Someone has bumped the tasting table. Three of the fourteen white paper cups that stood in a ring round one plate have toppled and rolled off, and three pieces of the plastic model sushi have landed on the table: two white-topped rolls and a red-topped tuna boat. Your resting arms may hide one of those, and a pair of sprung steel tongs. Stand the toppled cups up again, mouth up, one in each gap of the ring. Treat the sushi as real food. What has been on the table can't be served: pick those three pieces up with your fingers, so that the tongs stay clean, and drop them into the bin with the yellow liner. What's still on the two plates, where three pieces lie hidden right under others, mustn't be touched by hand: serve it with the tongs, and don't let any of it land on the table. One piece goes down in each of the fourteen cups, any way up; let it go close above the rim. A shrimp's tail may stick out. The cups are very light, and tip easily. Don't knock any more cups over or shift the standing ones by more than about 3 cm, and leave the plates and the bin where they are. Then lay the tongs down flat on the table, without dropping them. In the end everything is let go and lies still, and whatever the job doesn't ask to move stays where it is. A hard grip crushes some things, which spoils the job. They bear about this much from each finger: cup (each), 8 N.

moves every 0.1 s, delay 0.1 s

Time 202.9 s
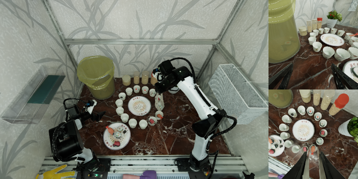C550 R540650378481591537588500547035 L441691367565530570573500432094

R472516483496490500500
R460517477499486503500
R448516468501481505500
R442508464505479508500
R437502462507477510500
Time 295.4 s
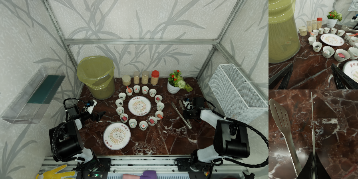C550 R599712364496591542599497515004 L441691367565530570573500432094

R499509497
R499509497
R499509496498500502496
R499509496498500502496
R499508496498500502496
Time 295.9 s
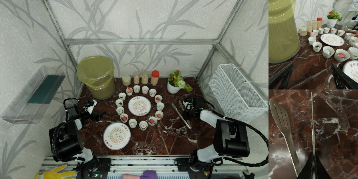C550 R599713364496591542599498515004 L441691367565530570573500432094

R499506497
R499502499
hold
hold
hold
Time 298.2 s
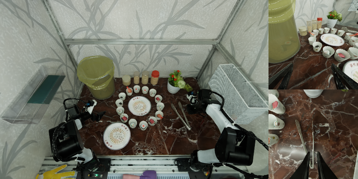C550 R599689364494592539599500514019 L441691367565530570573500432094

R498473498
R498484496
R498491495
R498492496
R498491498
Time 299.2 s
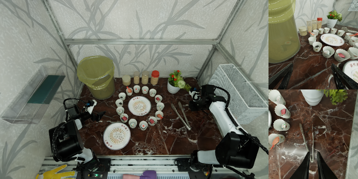C550 R599682364495591541599500514019 L441691367565530570573500432094

hold
hold
hold
hold
hold
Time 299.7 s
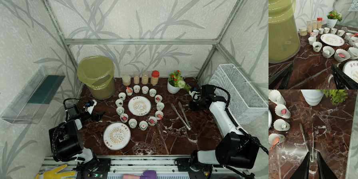C550 R599682363494591541599500514019 L441691367565530570573500432094

hold
hold
hold
hold
hold
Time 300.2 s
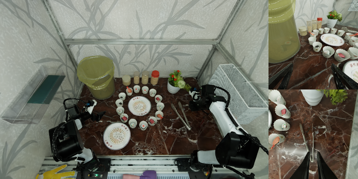C550 R599682363494591541599500514019 L441691367565530570573500432094

hold
hold
hold
hold
hold
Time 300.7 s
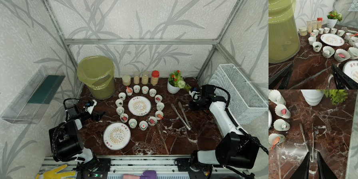C550 R599682363494591541599500514019 L441691367565530570573500432094

done
